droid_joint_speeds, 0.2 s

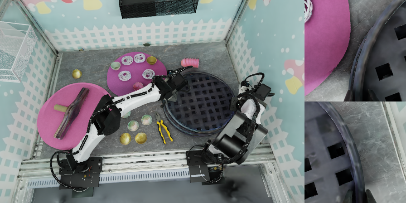R joints -44 77 42 -29 -15 -27, 242 -485 70, 47 -13 -87, -26 -97 0, 17. L joints -60 138 122 -53 -21 -40, 331 -140 71, 48 -10 -87, -25 -97 -2, 18. Camera -139 -50 899, 46 -1 -89, -6 -100 -2

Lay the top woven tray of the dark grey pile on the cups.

[0.00, -0.09, 0.16, -0.21, 0.01, 0.00, 0.96, 0.00, 0.02, 0.24, -0.21, 0.00, 0.01, 0.91]
